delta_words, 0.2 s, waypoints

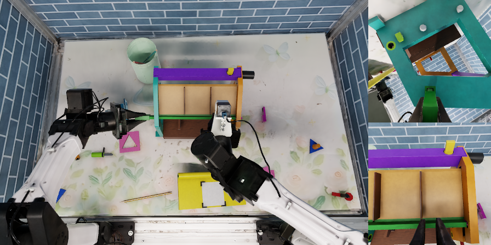R 82 652 189, 1 50 87, 100 0 -2, 14. L -150 707 207, 85 46 24, 1 -48 87, 14. Camera 868, -2 97 26, 100 2 0

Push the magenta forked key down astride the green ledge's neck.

R close 1 L right 0 tipaway 0 close 5
